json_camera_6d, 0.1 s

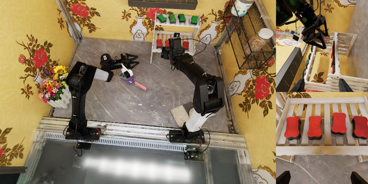R 212 -253 922, 10 -42 90, 99 12 -6, 83. L -9 -198 909, 98 -20 -2, 13 51 85, 49. Camera 897, -1 -46 -89
{"right": {"position": [0.212, -0.253, 0.922], "rotation": [0.082, -0.898, -0.432, 0.992, 0.117, -0.056], "gripper": 0.083}, "left": {"position": [-0.009, -0.198, 0.909], "rotation": [0.163, 0.835, -0.525, 0.126, 0.510, 0.851], "gripper": 0.049}}

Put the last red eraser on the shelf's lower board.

{"right": {"position": [0.211, -0.256, 0.916], "rotation": [0.071, -0.883, -0.464, 0.991, 0.114, -0.064], "gripper": 0.083}, "left": {"position": [-0.009, -0.198, 0.909], "rotation": [0.161, 0.835, -0.525, 0.125, 0.511, 0.851], "gripper": 0.050}}
